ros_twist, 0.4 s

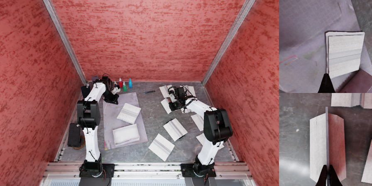R 422 -204 59, 40 15 -91, 33 -95 -1, 3. L 437 226 86, 4 -39 -92, -36 -87 35, 0. Camera -118 62 891, 63 -1 -77, 0 -100 1

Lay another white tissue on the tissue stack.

right_twist: {linear: {x: -0.016, y: 0.064, z: 0.105}, angular: {x: 0.02, y: -0.01, z: 0.42}}
right_gripper: {position: 0.000}
left_twist: {linear: {x: 0.000, y: 0.000, z: 0.000}, angular: {x: 0.00, y: 0.00, z: 0.00}}
left_gripper: {position: 0.000}
